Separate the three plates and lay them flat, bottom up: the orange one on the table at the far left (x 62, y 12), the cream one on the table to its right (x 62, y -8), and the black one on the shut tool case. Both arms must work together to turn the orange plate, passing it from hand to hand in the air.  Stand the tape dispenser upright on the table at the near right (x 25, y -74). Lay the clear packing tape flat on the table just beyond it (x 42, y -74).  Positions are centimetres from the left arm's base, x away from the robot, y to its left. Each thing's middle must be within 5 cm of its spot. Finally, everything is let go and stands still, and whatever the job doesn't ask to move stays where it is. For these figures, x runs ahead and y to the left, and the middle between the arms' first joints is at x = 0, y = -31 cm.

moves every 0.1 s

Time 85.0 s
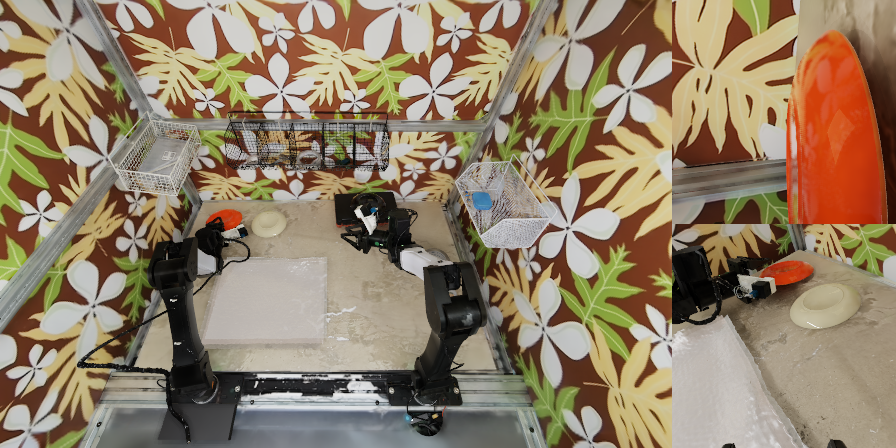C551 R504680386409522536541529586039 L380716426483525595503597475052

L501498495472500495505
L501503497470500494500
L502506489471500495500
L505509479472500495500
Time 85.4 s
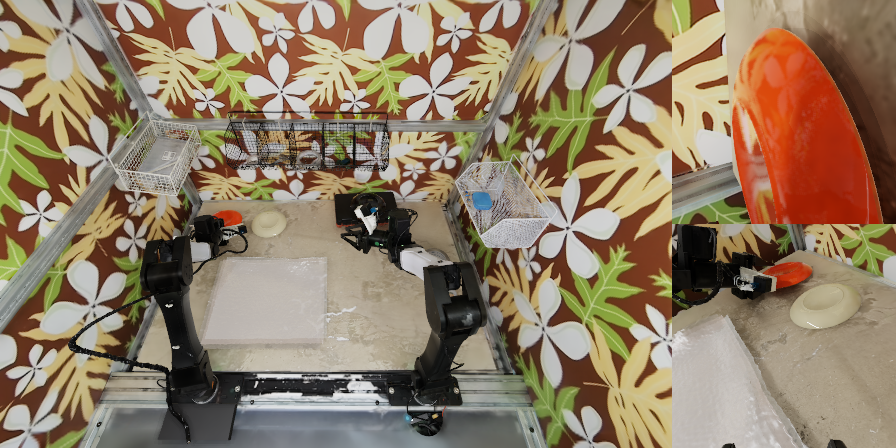C551 R504680386409522536541529586039 L380719425484553583508585448054

L508496466477500495500
L510489458479500496500
L513472449486501497500
L515454444492501498500
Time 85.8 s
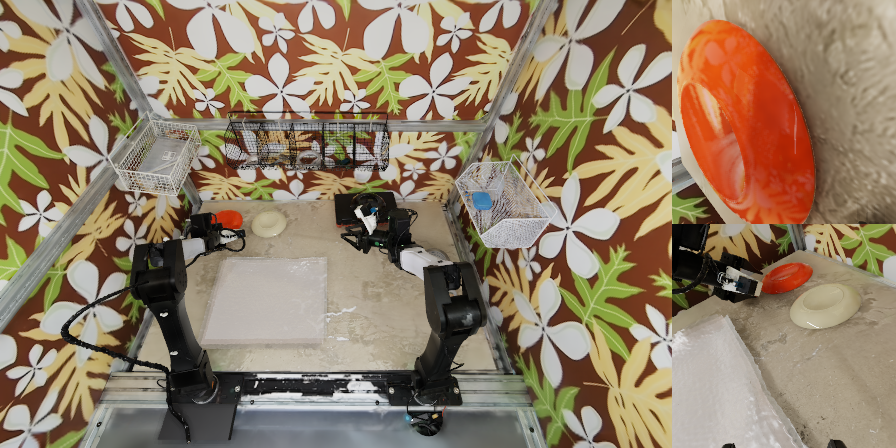C551 R504680386409522536541529586039 L382718412486571569512571430054

L514449453
L511450468
L508468483503501500500
L507486490
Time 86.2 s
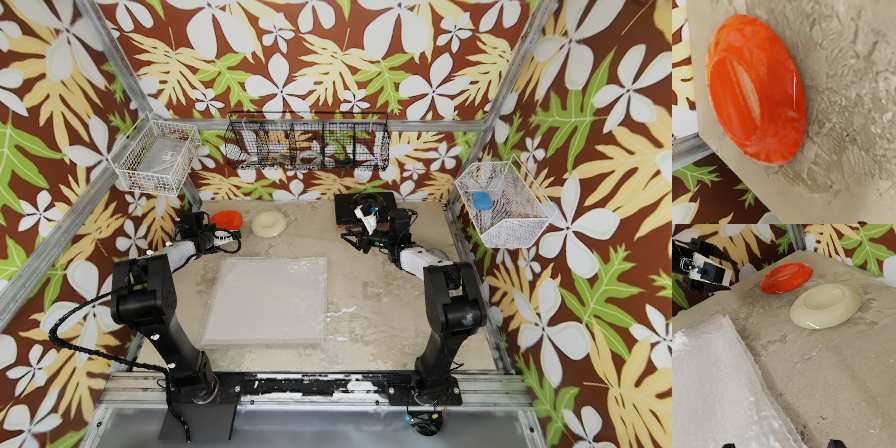C551 R504680386409522536541529586039 L384706402486572569512570429054

L506493495
L505491498
L504488501504501500500
L504487502504501500500
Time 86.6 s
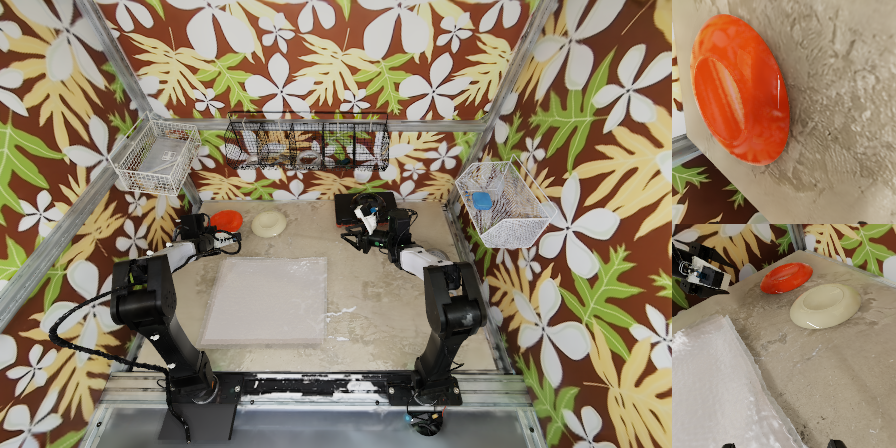C551 R504680386409522536541529586039 L384707400487573567512568428054

L503487502504501500500
L502487503504501500500
L501491503503500500500
L501496502
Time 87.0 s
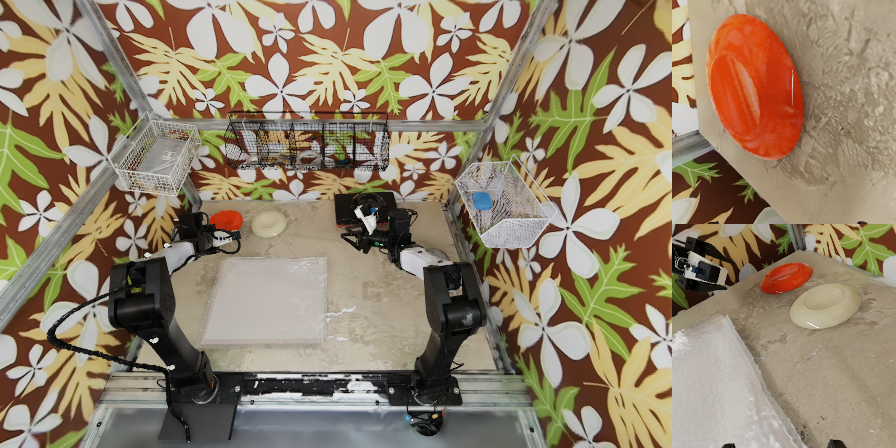C551 R504680386409522536541529586039 L384704400486571569512570430054

L501499502
L501500501
L501500501
hold
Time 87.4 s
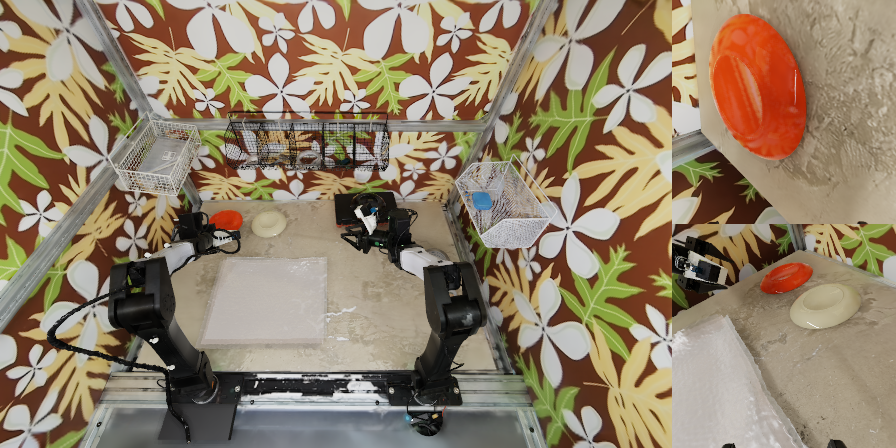C551 R504680386409522536541529586039 L384704401486571569512571430054

hold
hold
hold
hold
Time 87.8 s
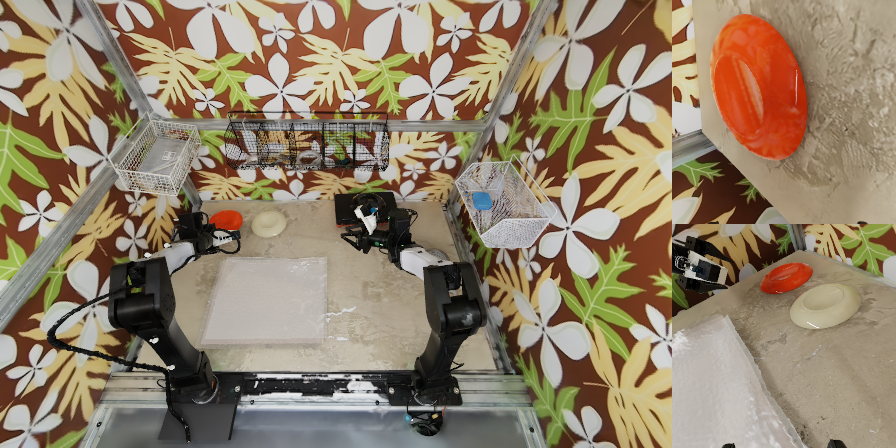C551 R504680386409522536541529586039 L384704401486571569512571431054

hold
hold
hold
hold
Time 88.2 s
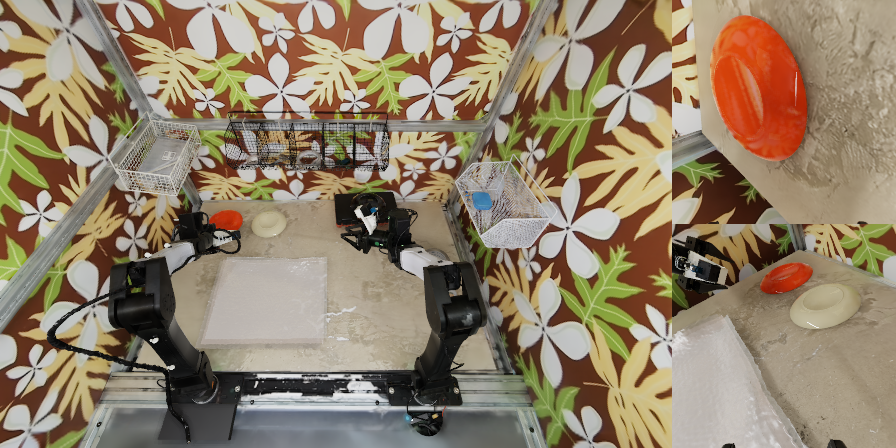C551 R504680386409522536541529586039 L384704401486571569512571430054

hold
hold
hold
hold
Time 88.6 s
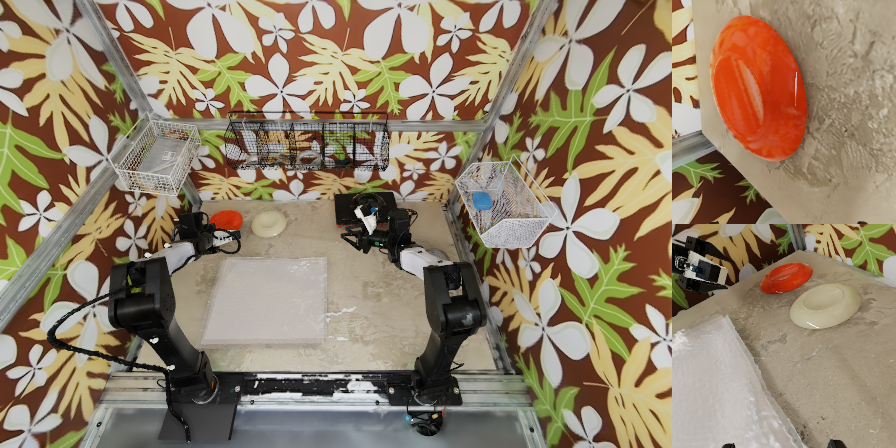C551 R504680386409522536541529586039 L384704401486571569512571430054

done
